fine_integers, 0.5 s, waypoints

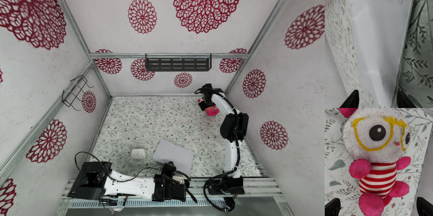R 533 -328 112, 34 -37 -86, 18 -88 45, 93. L 94 13 74, 68 -26 -68, -63 26 -73, 50. Camera -57 60 798, 64 -1 -77, -1 -100 0
53345,-32769,11196,26559,3555,4176,9309,9386,1307,7414,-14059,20930,-9023,4972

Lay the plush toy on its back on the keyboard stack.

54918,-34778,6207,26674,3430,4046,9340,9379,1307,7404,-14062,20952,-9002,5023
